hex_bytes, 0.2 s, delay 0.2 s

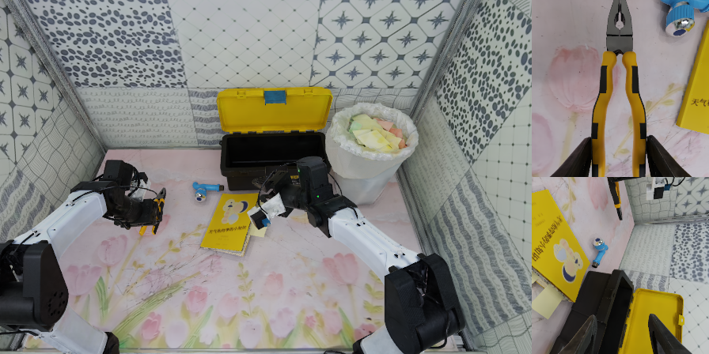R -13 663 496, -75 43 50, -31 -90 31, 48. L -336 781 476, 16 94 30, 99 -17 -1, 48. Camera 884, 0 78 63, 100 0 0

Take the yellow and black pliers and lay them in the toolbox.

8008008007FF8037FA73F82B96C7E472D7C28EBA7E
